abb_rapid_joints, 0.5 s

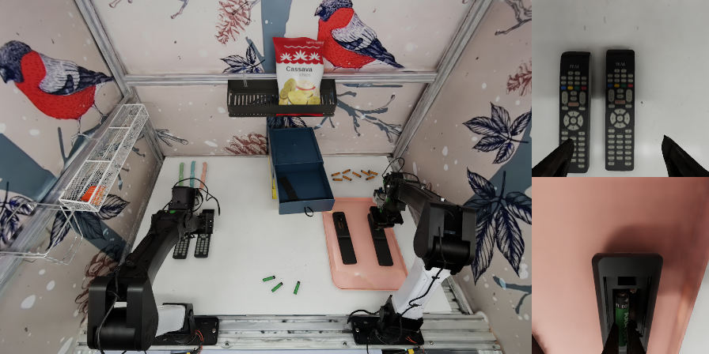R joints -10 109 74 -54 1 -8, 337 -370 36, 0 0 -100, -6 -100 0, 9. L joints -1 75 49 -37 0 -1, 309 297 108, 45 0 -89, 0 -100 0, 80. Camera -116 53 880, 64 1 -77, 0 -100 -1
T_ROB_R: MoveAbsJ [-10.2,108.6,74.1,-54.2,0.8,-7.6], vmax, fine, tool0;
T_ROB_R: g_MoveTo 9.0;
T_ROB_L: MoveAbsJ [-1.5,74.6,49.0,-36.7,0.1,-1.2], vmax, fine, tool0;
T_ROB_L: g_MoveTo 79.6;

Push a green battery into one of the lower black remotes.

T_ROB_R: MoveAbsJ [-10.1,108.5,73.7,-52.9,0.0,-8.5], vmax, fine, tool0;
T_ROB_R: g_MoveTo 0.0;
